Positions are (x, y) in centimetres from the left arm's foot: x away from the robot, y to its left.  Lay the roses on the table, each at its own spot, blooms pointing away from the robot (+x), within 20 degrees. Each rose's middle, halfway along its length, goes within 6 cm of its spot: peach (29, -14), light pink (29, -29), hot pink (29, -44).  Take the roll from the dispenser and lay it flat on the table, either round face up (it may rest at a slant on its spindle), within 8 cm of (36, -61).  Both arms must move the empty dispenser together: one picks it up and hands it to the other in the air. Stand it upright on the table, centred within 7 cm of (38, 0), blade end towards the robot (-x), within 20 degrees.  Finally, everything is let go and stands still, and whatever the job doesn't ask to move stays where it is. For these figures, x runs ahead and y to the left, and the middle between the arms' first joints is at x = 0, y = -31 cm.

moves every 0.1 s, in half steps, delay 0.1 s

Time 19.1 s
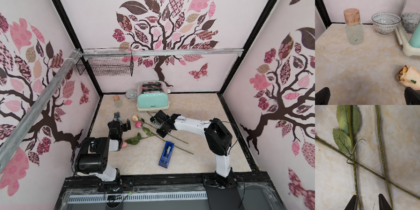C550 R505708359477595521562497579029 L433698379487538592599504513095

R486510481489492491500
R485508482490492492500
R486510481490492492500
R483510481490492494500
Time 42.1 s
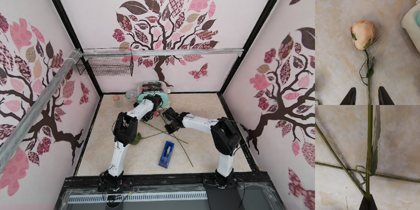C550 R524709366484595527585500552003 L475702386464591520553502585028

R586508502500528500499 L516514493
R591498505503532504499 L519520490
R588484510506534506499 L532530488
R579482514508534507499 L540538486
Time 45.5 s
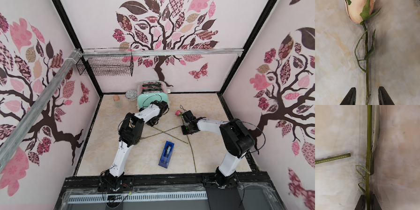C550 R555719367495595531598499518028 L483711381463591519551503586028

R496498503
R498498503
R497498505
R497486501 L500510500
R498474499 L503520499
R494452494502494501500 L503540499
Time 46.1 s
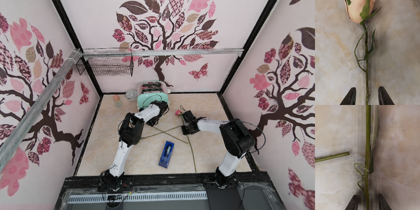C550 R555718367495595530598499518028 L484711382464591520551502586028

R490434492503490504500 L500562496
R477432492503476504500 L498570492
R466440490501464503500 L496568491
R467462489499466502500 L497552494
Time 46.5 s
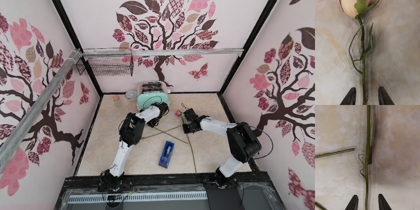C550 R555709366493594533597500523028 L484717382464591521552501586028

R465474485497462501500 L497536494
R465478485496462503500 L495528493
R464474491500462504500 L494528490
R462472495502466505500 L492528489495500504500
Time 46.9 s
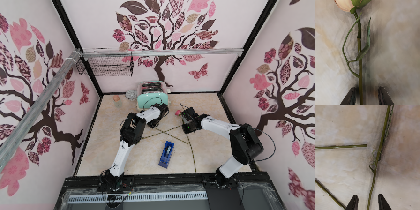C550 R552706364489595529593499537028 L485719383465591522552499586028

R469476499502474505500 L492524489495500504500
R469478499502476505500 L493520492
R469478499502476505500 L493520492
R468476496502474505500 L496520491494498499500
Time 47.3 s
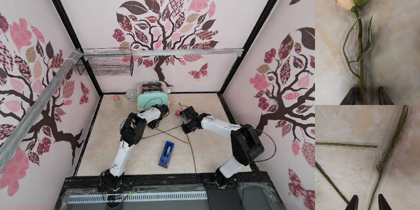C550 R550705364486595528589499545028 L485719382463590523552500585028

R468476496502476505500 L500518488494500499500
R471478498502480505500 L500518488492500498500
R475480500502482505500 L499520490492500498500
R477484501502486505500 L499518490492498498500
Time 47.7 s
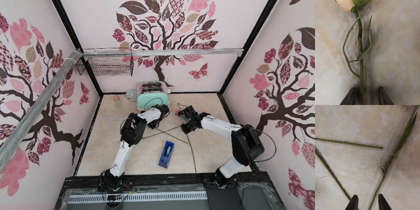C550 R549703363484595527586500551028 L485719382463590523553500585028

R478486502502488505500 L499518490492498498500
R478486502503490506500 L500518488492498498500
R480486503503492506500 L499518490492498498500
R483488502502494505500 L499518490492498498500
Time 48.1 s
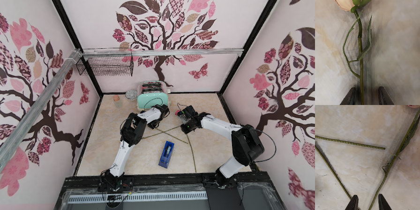C550 R548703363483595526584500554028 L485719382463590523553500585028

R488490505503496504500 L500518488492498498500
R494494503 L499518490492498498500
L499518490492498498500
L499518490492500498500
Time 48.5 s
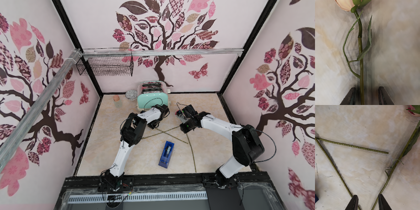C550 R546701364480594527583501556028 L485719382463590523553500585028

L500518488492500498500
L499518490492498498500
L499518490492498498500
L499518490492498498500
L500514488492500498500
L498508487492500498500
L498506487492500498500
L498502487492500498500
L498502487492498498472
L498502487492498498472
L500502491495500497491
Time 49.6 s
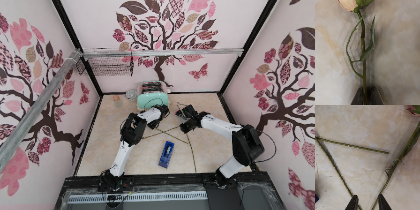C550 R546701364480594527583501556028 L484720381462590522552502585004

L503502495496500495500
L503502495496500495500
L503502495496500495500
L503488495496500495497
L503476495496500495497
L503450495
L501424494
L504420497
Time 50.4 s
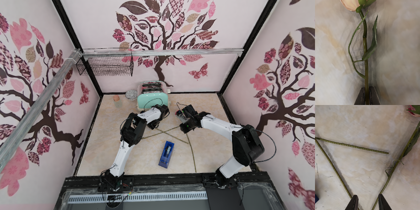C550 R546701364480594527583501556028 L484719380462591519552504585004

L500422504
L499434506505500498497
L498442508506500497497
L500444512509500496497
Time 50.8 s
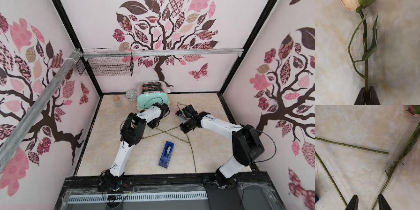C550 R546701364480594527583501556028 L484716379462591516552507585004

L501444514509500496497
L501444514511500497497
L503444515512500495497
L501450514511500497497
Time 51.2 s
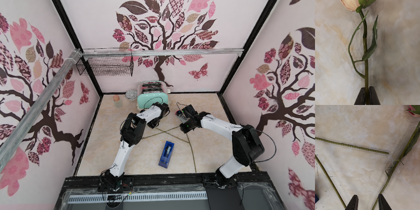C550 R546701364480594527583501556028 L485714379463591516552506585004

L499460511508500498497
L497478510
L494496503
L493504501
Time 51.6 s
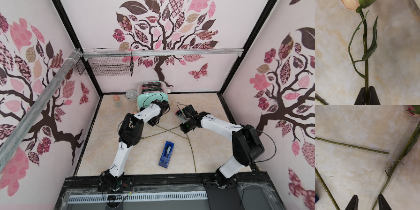C550 R546701364480594527583501556028 L485708381465592519552502585003

L496506500
L497506501
L497506501
L498506499
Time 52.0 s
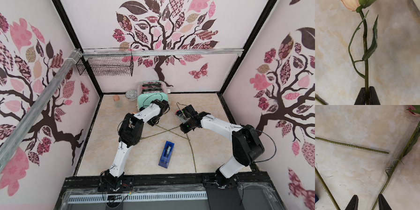C550 R546701364480594527583501556028 L485708381464591520552502586003

L500506500
L500506500
L500506500
L501506498
R489502499500494500500 L492492498500506500497
R480502498500488500500 L486476497500510500497
R463504496499478502500 L471450495500520500497
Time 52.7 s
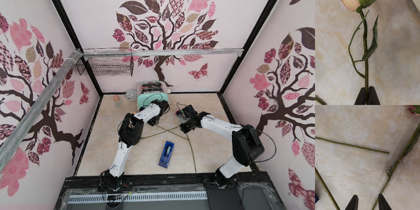C550 R545701363480594527582501557028 L483709380463591519554504584003

R451508498501468503500 L462420499504528497497
R449508501501468503500 L465414501505528496497
R434510504501460503500 L458424502505536496497
R422512505501454503500 L451444498504546497497
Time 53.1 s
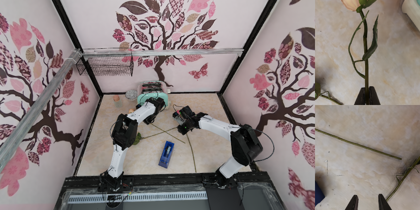C550 R539702361476594524573501568028 L477697380467591525563502577003

R411512503500446504500 L439464491501554498497
R409514500500442504500 L439464498502558497497
R411516499500442504500 L449462506505562491497
R411516496500442504500 L454464509505566491497
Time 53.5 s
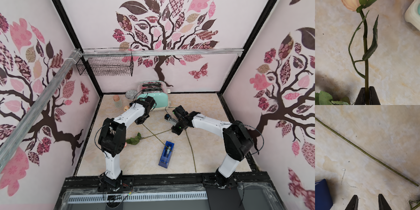C550 R526703362469593518553501585028 L462693376470591528579507561003

R412518494498440503500 L457468508505568491497
R414520491496440503500 L457470508505570491497
R416522487495440502500 L465468510506568490497
R418524482495440502500 L471466511506566490497
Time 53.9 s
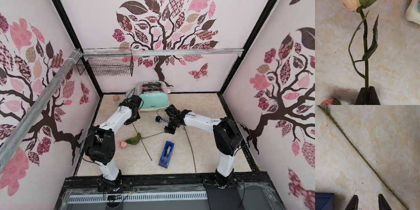C550 R512704362463592511527500596028 L450689374480592533593507537003

R419526480493440501500 L490468513508556490497
R420528479494440499500 L505472512508544490497
R427528480494442499500 L518482512508532490497
R439528478492448498500 L523486513509520489497
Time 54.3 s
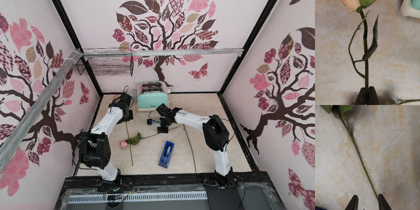C550 R497705362460592501498498600028 L445686373488593535598506518003

R454528476490454497500 L523486513510512490497
R464528478490462497500 L520486513510508490497
R473530478489468496500 L517486514510506490497
R480530478489474496500 L517486514510506490497
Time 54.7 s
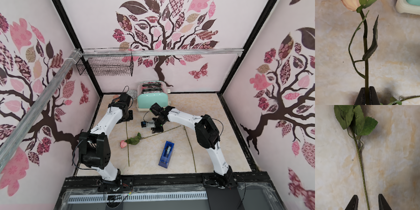C550 R489705361460591495479497598028 L446686373490593535599505514003

R482530479489478496500 L514488512509504491497
R486528481489480496500 L510490510507502495497
R485528482489482496500 L506496506
R485528485489484496500
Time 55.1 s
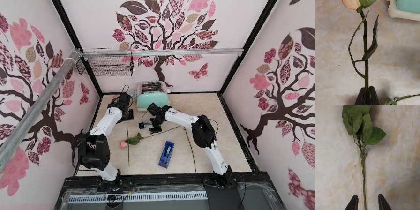C550 R486706361460591491471497596028 L448684375494592539599501512003

R486530483489484496500
R491530483489488496500
R496528482489490496500
R500528484489494496500
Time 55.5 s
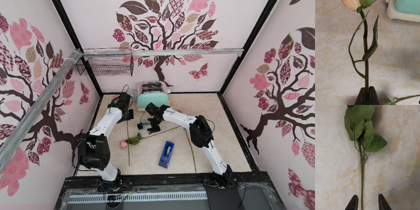C550 R484706360461591489466497594028 L448684375494592540599501512003

R501526487489496496500
R500526488489496496500
R500526488489496496500
R501524489490496497500
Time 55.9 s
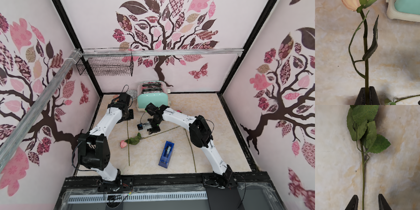C550 R484708360462591487465499594028 L448684375494592540599501512003

R503516490492498498500
R500504496
hold
hold
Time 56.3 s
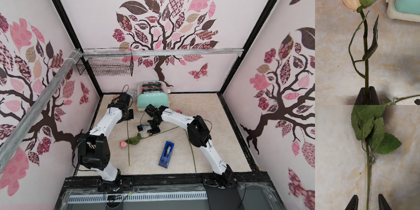C550 R484710358463591483464503593028 L448684375494592540599501512003

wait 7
R502512501
R502524501
R502536501
R504546497
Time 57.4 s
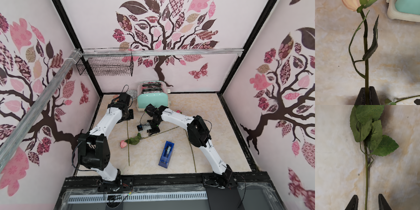C550 R484710359462591484464501593028 L448684375494592540599501513003

R505548498
R505544498
R503532499
R503526499
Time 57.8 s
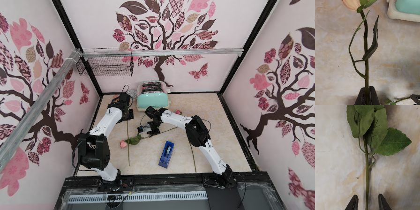C550 R484716358462591483464502593028 L448684375494592540599501513003

R503526499
R505530498
R506532497
R507528495
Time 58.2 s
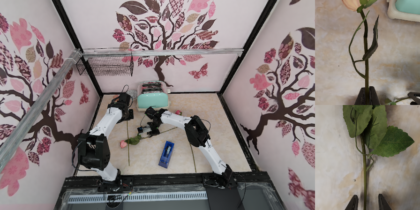C550 R483718359462591484464501593028 L448685375494592540599501513003

R507524495
R506518497
R506516497
R506514497
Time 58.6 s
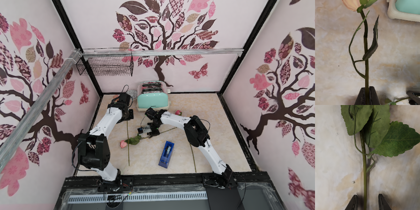C550 R483719359462591484464501593028 L448685375494592540599501513003

R507514495
R507514495
R507514495
R506512497
R505508498
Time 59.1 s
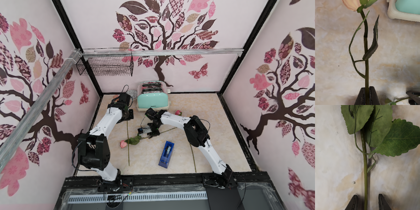C550 R483720359462591484464502593028 L448685375494592540599501513003

R506508497
R506508497
R508508498
R508508498
